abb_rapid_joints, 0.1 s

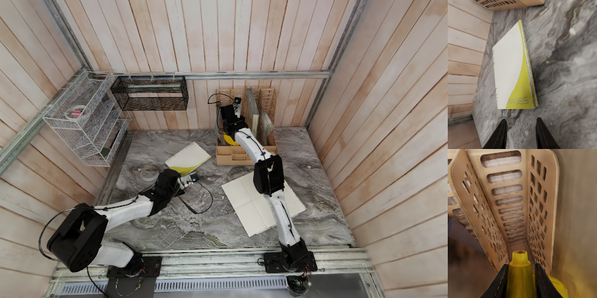R joints 24 142 138 -27 35 22, 644 -132 199, 86 -25 -44, -30 -95 -4, 30. L joints -31 82 34 10 -17 51, 349 152 88, 80 -13 -58, -59 -35 -73, 34. Camera -133 -50 879, 64 -1 -77, -3 -100 -1
T_ROB_R: MoveAbsJ [23.5,142.4,138.1,-27.4,35.1,22.0], vmax, fine, tool0;
T_ROB_R: g_MoveTo 29.9;
T_ROB_L: MoveAbsJ [-30.8,81.6,33.9,10.4,-17.2,50.7], vmax, fine, tool0;
T_ROB_L: g_MoveTo 33.9;

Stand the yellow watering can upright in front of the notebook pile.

T_ROB_R: MoveAbsJ [24.0,140.2,137.8,-24.6,36.9,19.0], vmax, fine, tool0;
T_ROB_R: g_MoveTo 0.0;
T_ROB_L: MoveAbsJ [-27.0,80.1,39.2,-1.3,-5.9,41.6], vmax, fine, tool0;
T_ROB_L: g_MoveTo 34.7;
